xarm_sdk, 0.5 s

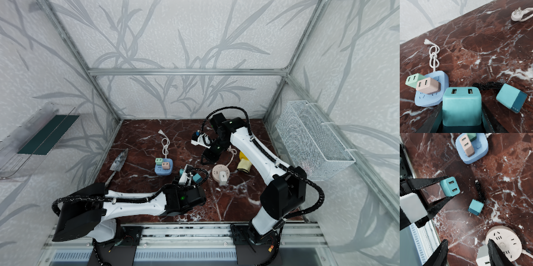R 277 -84 210, -7 49 -87, 87 -40 -30, 48. L 236 25 117, 88 7 -47, -11 -93 -35, 40. Camera -48 -58 797, 64 0 -77, 0 -100 0
right.set_servo_cartesian([277.2, -84.2, 209.7, -161.0, -23.4, 57.8])
right.set_gripper_position(439)
left.set_servo_cartesian([236.0, 24.8, 117.1, -143.1, -54.3, -38.3])
left.set_gripper_position(362)

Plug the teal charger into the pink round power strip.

right.set_servo_cartesian([279.3, -65.7, 230.1, -159.3, -30.9, 68.2])
right.set_gripper_position(449)
left.set_servo_cartesian([251.8, -7.4, 172.5, -109.9, -59.4, -80.7])
left.set_gripper_position(0)
